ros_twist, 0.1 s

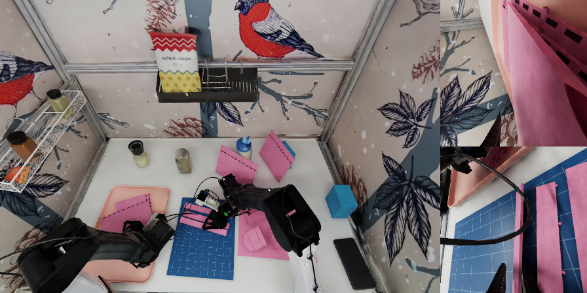R 271 21 26, -28 72 -63, 82 -17 -55, 18. L 249 308 49, 62 69 -38, -35 -19 -92, 26. Camera -86 -64 875, 67 4 -74, 4 -100 -2

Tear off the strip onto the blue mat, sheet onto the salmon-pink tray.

right_twist: {linear: {x: 0.028, y: -0.044, z: 0.128}, angular: {x: 0.01, y: -0.03, z: -0.04}}
right_gripper: {position: 0.020}
left_twist: {linear: {x: -0.013, y: 0.000, z: -0.034}, angular: {x: -0.30, y: 0.56, z: 0.02}}
left_gripper: {position: 0.026}
